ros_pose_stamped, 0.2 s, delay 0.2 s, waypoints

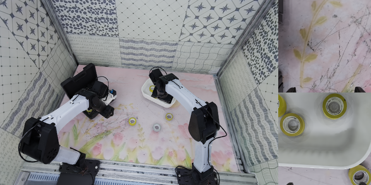R 398 -117 126, 30 -14 -94, -36 -93 2, 65. L 288 204 105, 24 -19 -95, -52 -85 4, 67. Camera -106 -6 886, 57 4 -82, 9 -100 1
right_pose: {position: {x: 0.3982, y: -0.1174, z: 0.1259}, orientation: {x: 0.969, y: -0.180, z: 0.162, w: 0.042}}
right_gripper: {position: 0.0654}
left_pose: {position: {x: 0.2882, y: 0.2039, z: 0.1049}, orientation: {x: 0.952, y: -0.264, z: 0.141, w: 0.059}}
left_gripper: {position: 0.0670}

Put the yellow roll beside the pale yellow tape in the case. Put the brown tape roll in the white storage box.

right_pose: {position: {x: 0.3713, y: -0.1259, z: 0.1303}, orientation: {x: 0.968, y: -0.169, z: 0.181, w: 0.039}}
right_gripper: {position: 0.0666}
left_pose: {position: {x: 0.2742, y: 0.1736, z: 0.1202}, orientation: {x: 0.955, y: -0.254, z: 0.145, w: 0.045}}
left_gripper: {position: 0.0671}
